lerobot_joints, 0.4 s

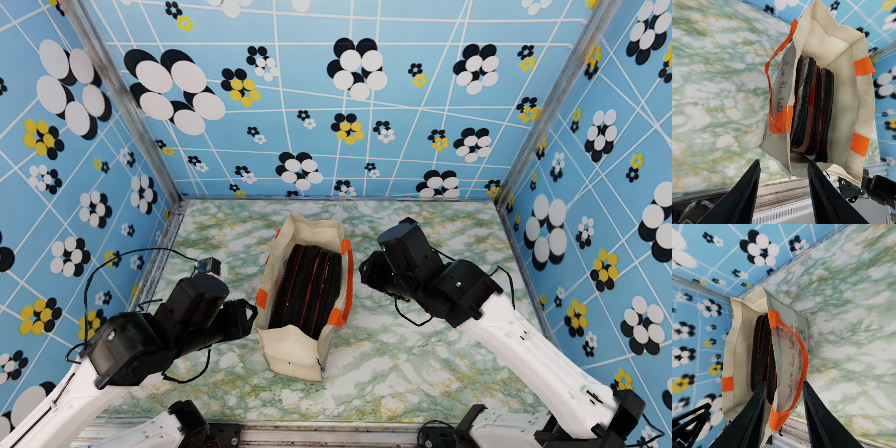R joints 44 75 85 -56 7 56, 269 -80 305, 58 39 -72, -10 -84 -53, 38. L joints -43 52 70 -69 -11 -48, 184 176 277, 57 -29 -77, 2 -93 37, 46. Camera -101 -17 914, 63 1 -78, 2 -100 -1
{"right_j1.pos": 43.8, "right_j2.pos": 74.6, "right_j3.pos": 84.7, "right_j4.pos": -56.1, "right_j5.pos": 6.8, "right_j6.pos": 56.3, "right_grip.pos": 41, "left_j1.pos": -43.3, "left_j2.pos": 51.5, "left_j3.pos": 69.7, "left_j4.pos": -69.0, "left_j5.pos": -10.8, "left_j6.pos": -47.8, "left_grip.pos": 50}

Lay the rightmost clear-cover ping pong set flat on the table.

{"right_j1.pos": 51.5, "right_j2.pos": 91.9, "right_j3.pos": 105.3, "right_j4.pos": -70.6, "right_j5.pos": 12.7, "right_j6.pos": 61.7, "right_grip.pos": 35, "left_j1.pos": -43.0, "left_j2.pos": 51.3, "left_j3.pos": 71.1, "left_j4.pos": -69.5, "left_j5.pos": -11.7, "left_j6.pos": -48.5, "left_grip.pos": 48}
